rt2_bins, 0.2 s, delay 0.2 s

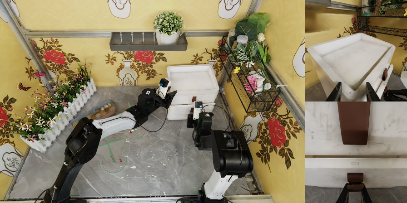R 435 -310 107, 93 5 -36, 6 -100 0, 19. L 474 -186 250, 69 -72 -5, -72 -69 -1, 35. Camera -138 -71 894, 64 -2 -76, -2 -100 1

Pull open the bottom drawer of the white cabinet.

0 133 128 128 128 128 128 255 128 128 128 128 129 128 160
